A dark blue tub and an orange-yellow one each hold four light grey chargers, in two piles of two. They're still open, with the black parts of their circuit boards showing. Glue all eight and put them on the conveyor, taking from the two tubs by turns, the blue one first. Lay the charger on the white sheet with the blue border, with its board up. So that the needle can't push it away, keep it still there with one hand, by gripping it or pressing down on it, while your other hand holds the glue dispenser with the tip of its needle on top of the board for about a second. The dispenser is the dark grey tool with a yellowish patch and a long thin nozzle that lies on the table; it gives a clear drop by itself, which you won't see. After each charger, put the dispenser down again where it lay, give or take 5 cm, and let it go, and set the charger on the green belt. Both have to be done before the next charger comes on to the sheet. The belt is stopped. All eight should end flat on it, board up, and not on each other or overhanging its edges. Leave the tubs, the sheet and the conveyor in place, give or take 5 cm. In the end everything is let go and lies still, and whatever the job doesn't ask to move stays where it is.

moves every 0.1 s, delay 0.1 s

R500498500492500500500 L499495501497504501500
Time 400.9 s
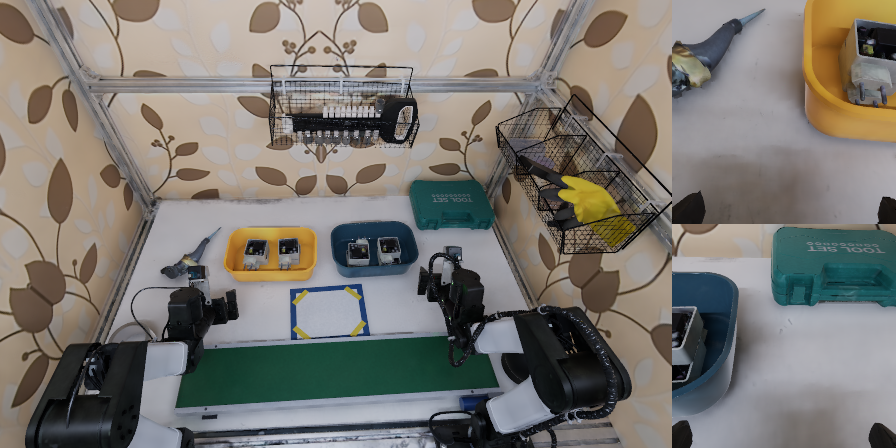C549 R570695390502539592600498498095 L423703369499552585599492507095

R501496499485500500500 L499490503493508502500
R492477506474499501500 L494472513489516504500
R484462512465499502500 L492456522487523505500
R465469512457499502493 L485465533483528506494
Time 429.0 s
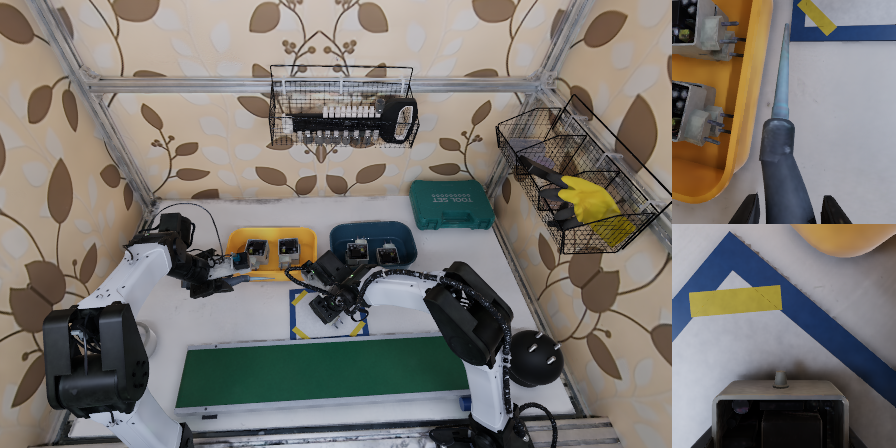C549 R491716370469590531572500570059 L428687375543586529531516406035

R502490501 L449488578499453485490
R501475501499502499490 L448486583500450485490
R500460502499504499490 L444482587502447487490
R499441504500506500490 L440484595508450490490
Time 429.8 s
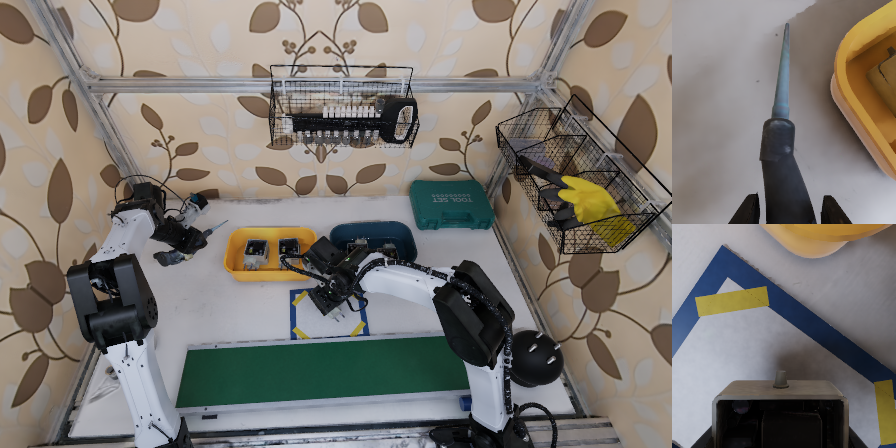C549 R496702369478593529579500561059 L404701407528585544588495452035

R543441486508514506490 L479533530510488498490
R551458481507514504490 L481521529512492500490
R555468481506514503490 L481510531514493501490
R552470483507513504490 L481499534516494501490
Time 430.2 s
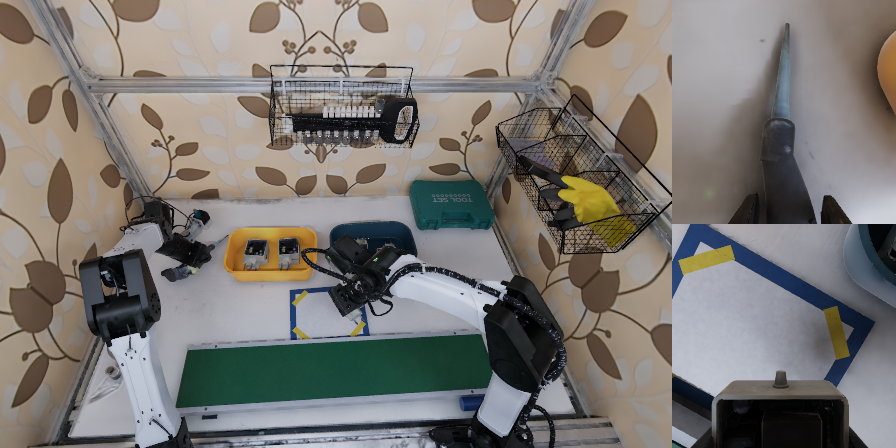C549 R511696362483594531586499552059 L404712405528587541589492456035

R551469484508513505490 L481498533516494501490
R550469485509512505490 L482501530514495501490
R549471485509512505490 L483503527512495500490
R549474484509511504490 L483501526512495500540
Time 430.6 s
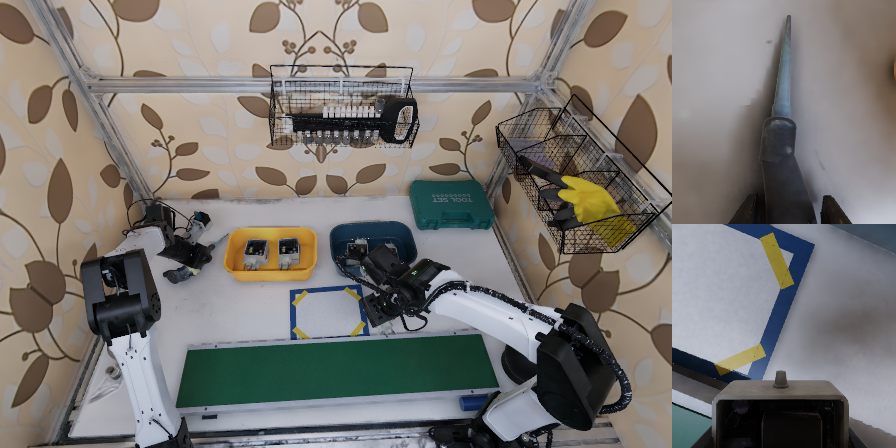C549 R529694355487594533592499540059 L403714406528586544590493456035

R550476482508511504490 L483499526511495500540
R550477482508510503490 L483499526511495500535
R550478481507510503490 L484499523510495500500
R549480480507508502490 L484489522509495500500
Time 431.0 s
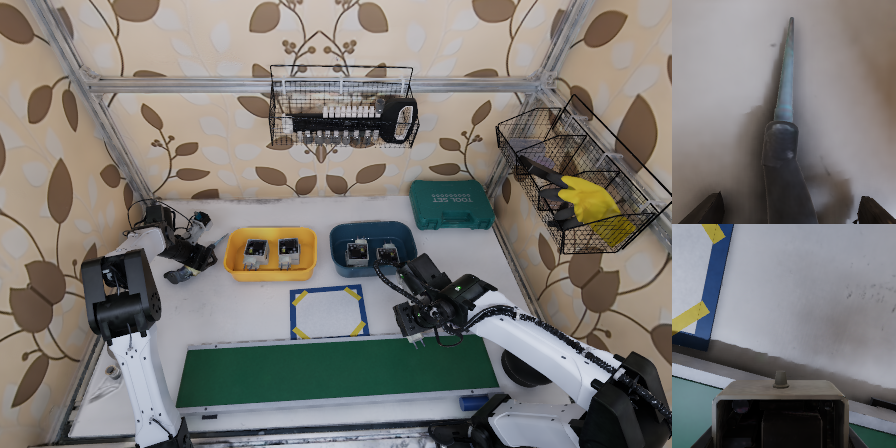C549 R547692349491593536596499527059 L403714407527585545590494456075

R548482479506506502490 L484480520508494499500
R545483480507504503490 L485456518507493500500
R543483482508502503490 L486433517507492501500
R542490487511504502490 L493415512508486502500
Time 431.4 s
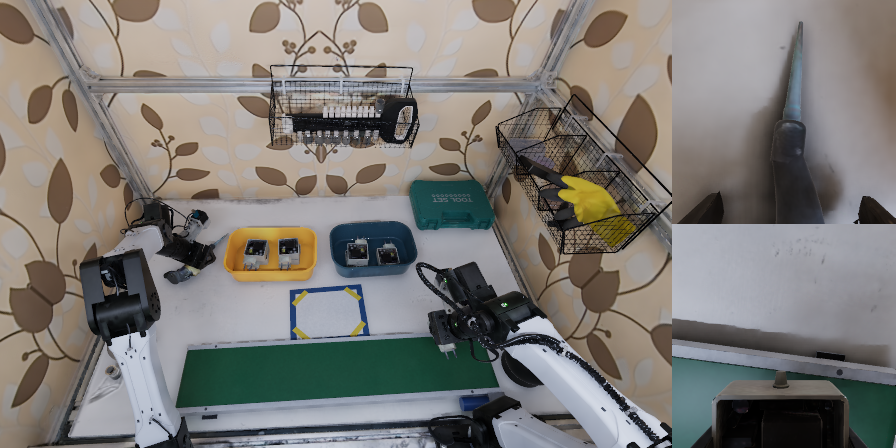C549 R565690343495593538599500514059 L402710408527586544591492459075

R541497492512507501490 L501403506508481503500
R527511495510504500490 L521411497507477504500
R512518498508500500490 L541426494507476504500
R500515503508495500490 L556452488505476503505
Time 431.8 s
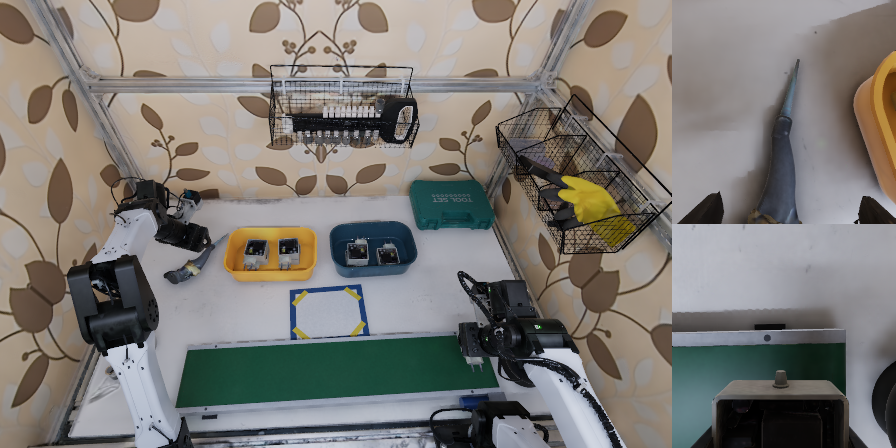C549 R578698336500593537600500501059 L409687405516586548596496473075

R497508508509495501490 L559472483503476501505
R498495514512496500490 L555480489505477501505
R499487517513497500490 L552478497509477500500
R499484517513498500490 L540483509511482500500
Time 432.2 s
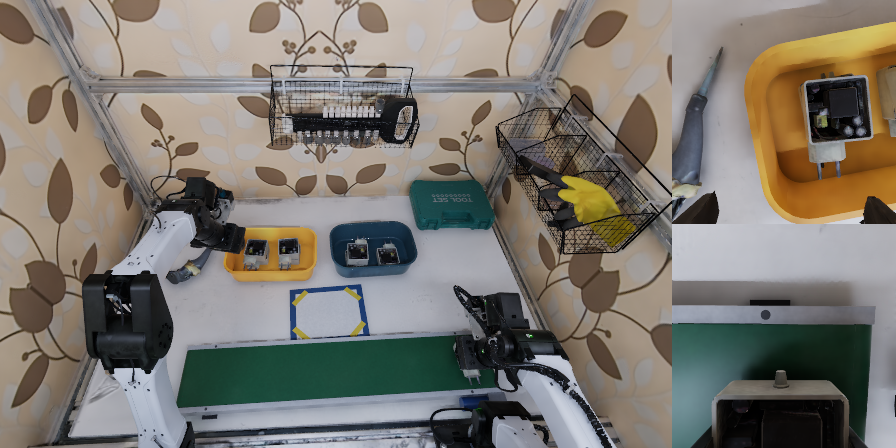C549 R578704334498594534600500504059 L434685395508590543599498485081

R499483516512498500490 L528490517513486499500
R499484514512498500490 L510498523512489499500
R499484514511498500490 L496505526510490499500
R500486512510498500490 L494500527510492499500
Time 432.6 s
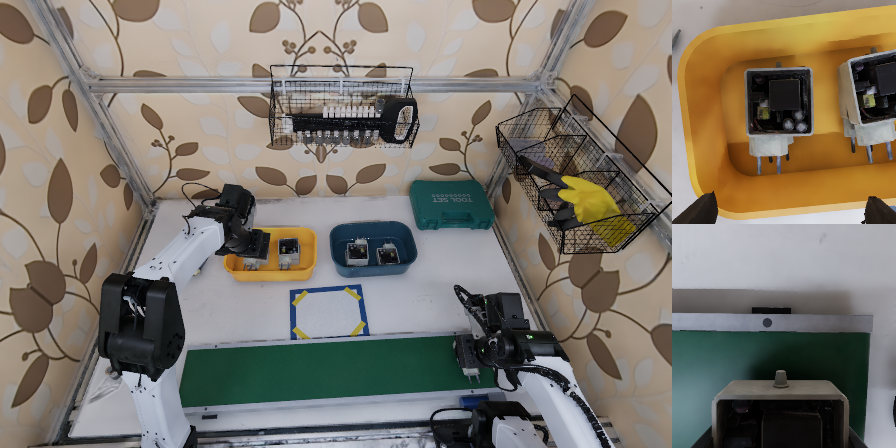C549 R577702337498592540600500505059 L443687393504590543600499492081

R500490509506499500490 L495498526510494499500
R500493506504499500490 L495496524510495499500
R500495504 L496494523510495498500
R500495504 L496493523510496498500
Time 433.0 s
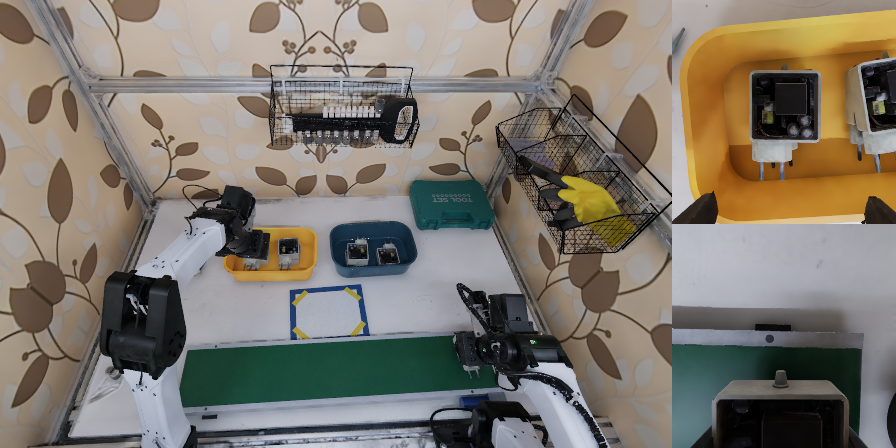C549 R577701338497590543600501506059 L443689394503590543600500493081

R500496503 L496492523510496498500
R500497502 L496493521509496499500
L497494517507497499500
L499495513505498499500
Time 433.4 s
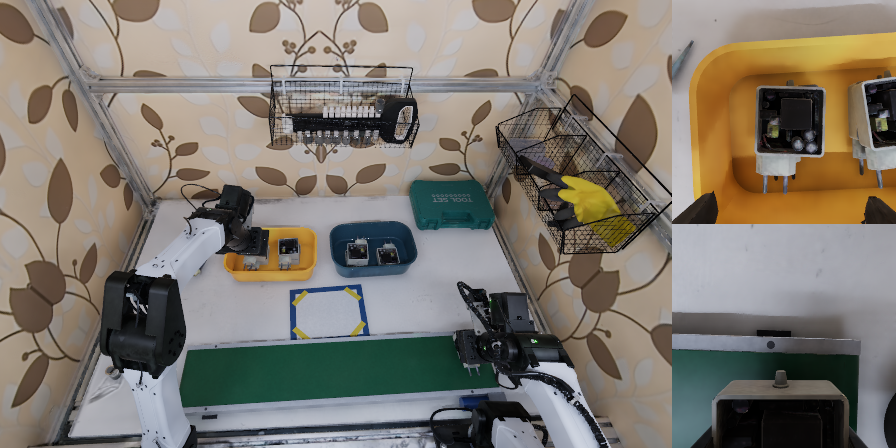C549 R577699339497590544600500506059 L442688397502588548600499497081

L501495509504500499500
L501494506
L501495503
L501496501
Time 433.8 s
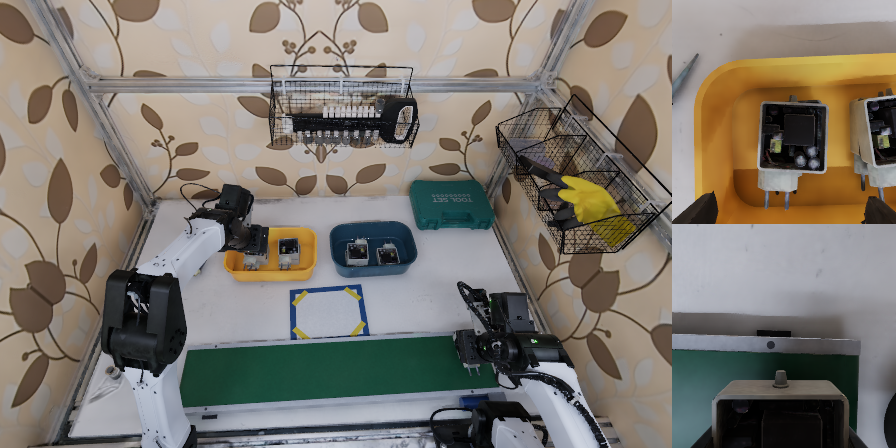C549 R577699339497590544600500506059 L442688399502586551600499497081

L500496501
L500497500
L500497500
hold
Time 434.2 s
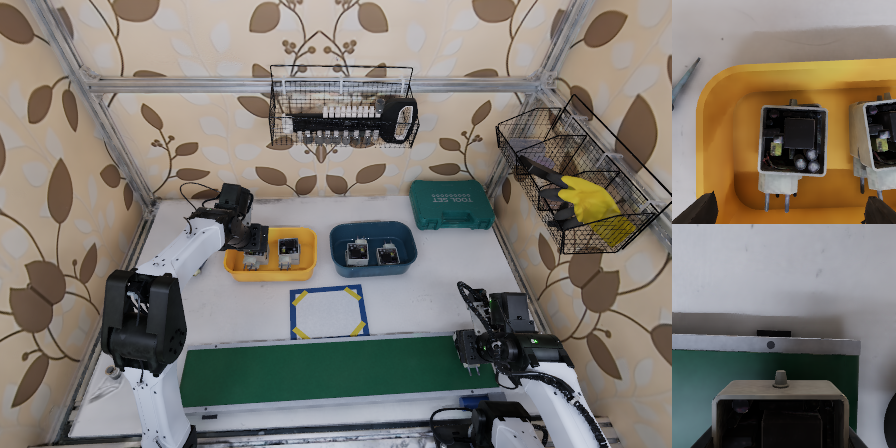C549 R577699339497590544600500506059 L441687400502586551600499497081

L501499499
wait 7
R501505500501501499490 L504506508502502500500
R501509500 L506513517504504500500
R501516498 L507526522503504500500
R501523495 L507538525502504500500
R500524493 L505545521500503499500
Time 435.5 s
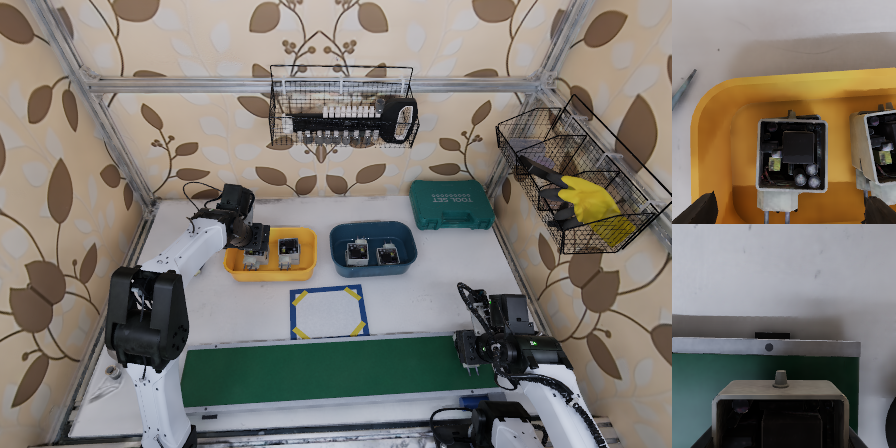C549 R577703338497590545600500506059 L442694404503586552600500494081

R500520494498500500490 L503544517499502499500
R501512498 L502533513
R501508500 L501525510500500499500
R500507500 L501515508
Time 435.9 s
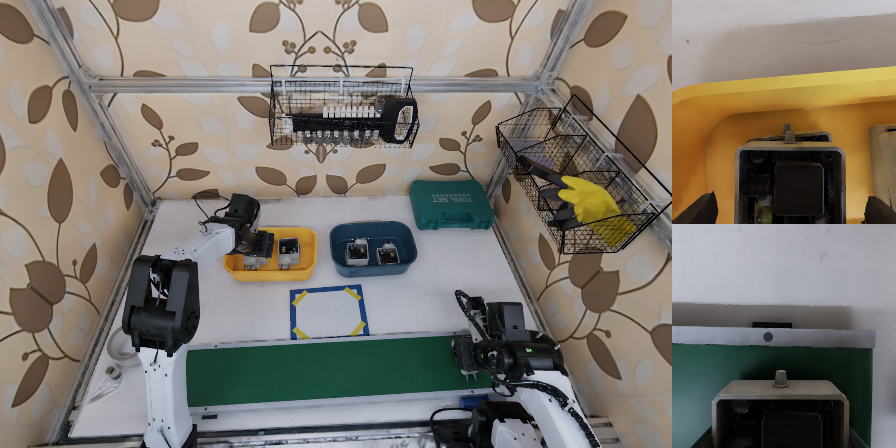C549 R577705337497589545600500506059 L443703407504586550600500493081

R500508498 L501510505
R500508498 L501507504
R500508497 L501506504
R500506498 L501507503
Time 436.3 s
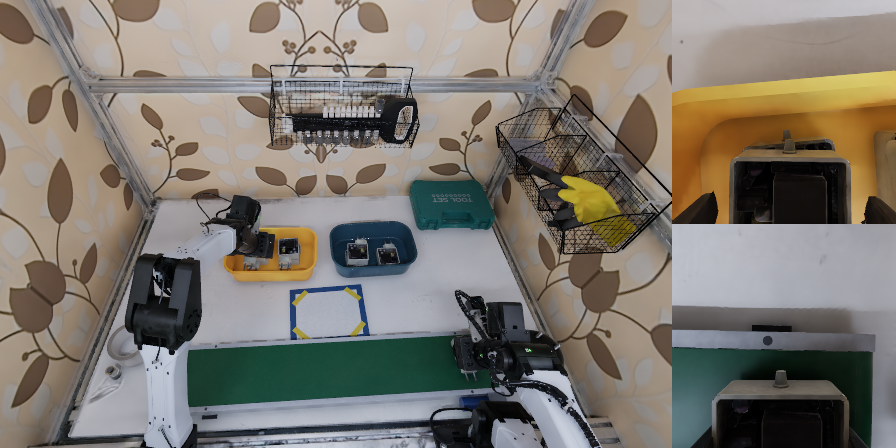C549 R577706337497589545600500506059 L443704408504586550600500493081

R500504499 L501507503
R500502499 L500507502
R500502499 L500505501
R500502499 L500503500
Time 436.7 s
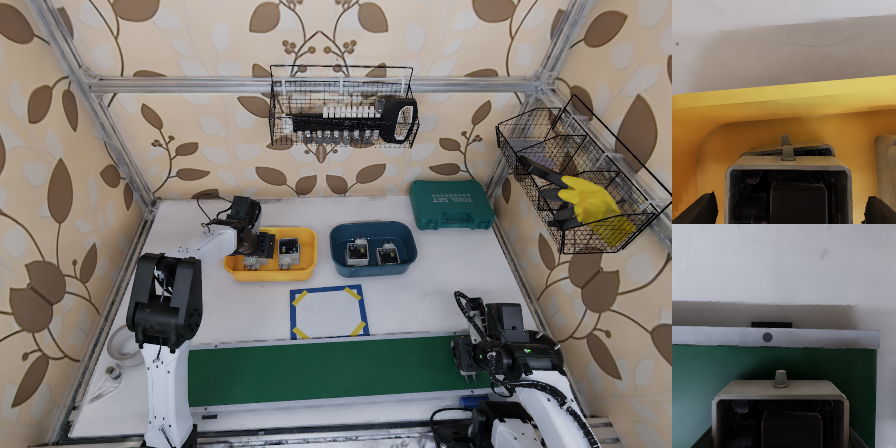C549 R577706337497590544600500506059 L443706409504586551600499493081

R500502500
R500502500
R500502499
hold
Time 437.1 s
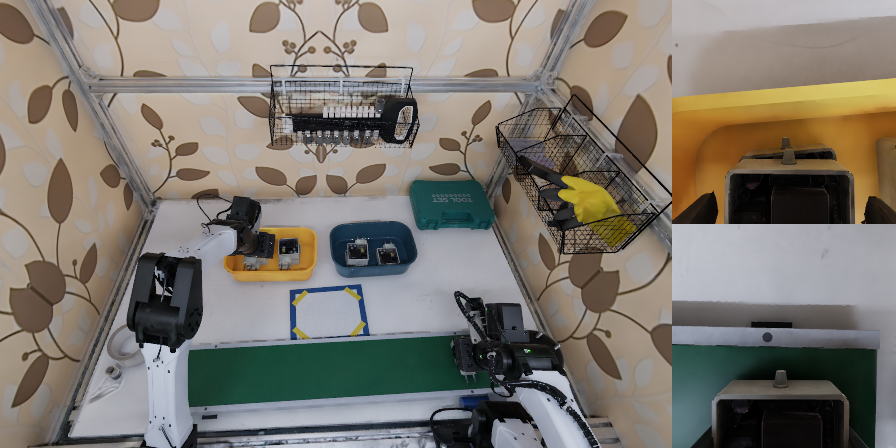C549 R577706337497590544600500506059 L443706409504586551600499493081

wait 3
R500502500500500500515 L500503499499500501486
R500502500500500500515 L500506498499500501486
R500502500500500500514 L500506498499500501460
L500505498499500501460
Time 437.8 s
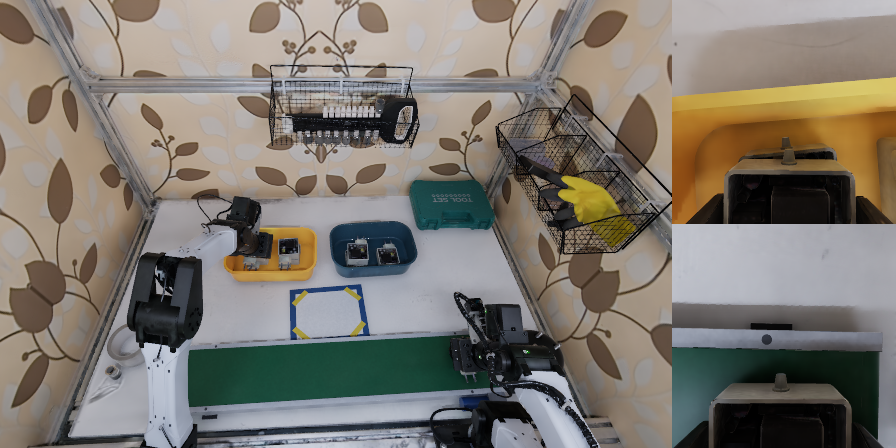C549 R577707338497589545600500506073 L443706409504586551600499493059

R500487496 L500504498499500500460
R500476494497500500500 L500504498499500500460
R497449500499498500500 L499493496498500501460
R494428506502496500500 L499482494497500501490
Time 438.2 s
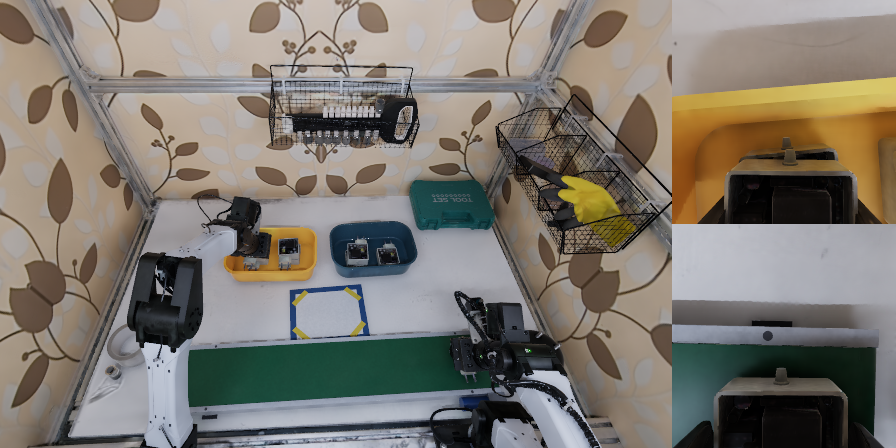C549 R577701338497589545600500506073 L443706409504586551600499493059

R474436518503483500510 L499455495498498501490
R455457524502471500510 L499429497500496500490
R443486525498464500514 L511422490504487500490
R443497527498464500509 L522426476506478499490
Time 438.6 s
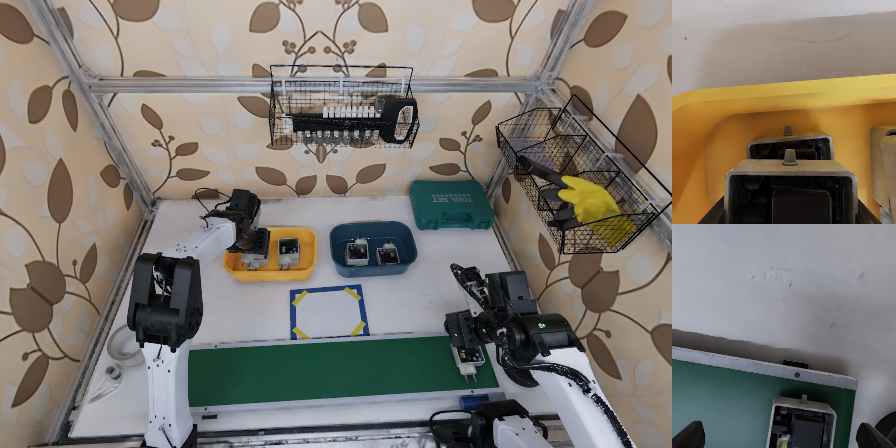C549 R565685346486588546595499530086 L443697409503588547600499496059

R454495525501472502509 L539448451504472500490
R464491523503479503505 L552465438503469501490
R479487515505488503500 L554480431502467502490
R487488509504493503500 L548485432502464503490
